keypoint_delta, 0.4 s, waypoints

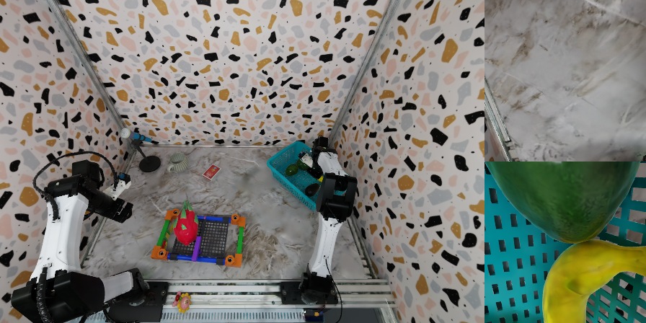R 395 830 628, 30 91 29, 70 -42 58, 37. L -438 672 336, -7 97 24, 95 13 -28, 97. Camera 889, 1 76 64, 100 -1 0

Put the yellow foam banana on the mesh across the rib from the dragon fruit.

R504509497504499497499504492 L500500500504500499496499501
